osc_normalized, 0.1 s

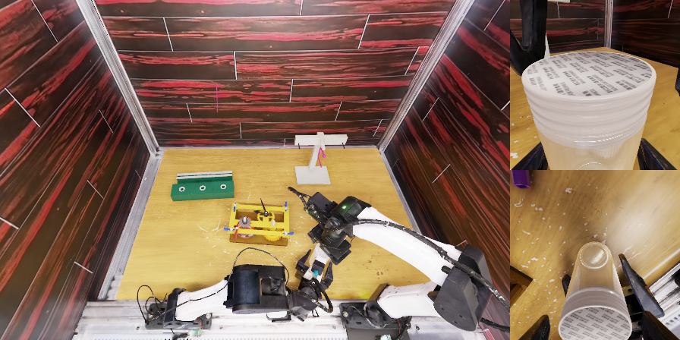R 164 -155 125, 0 1 -100, -79 -61 -1, 75. L 162 -154 51, 86 -50 -4, -50 -87 0, 69. Camera -124 62 885, 63 0 -77, 0 -100 -1

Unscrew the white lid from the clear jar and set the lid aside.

[0.000, 0.000, 0.000, 0.000, 0.000, 0.000, 0.27, 0.000, 0.000, 0.000, 0.000, 0.000, 0.000, 0.39]
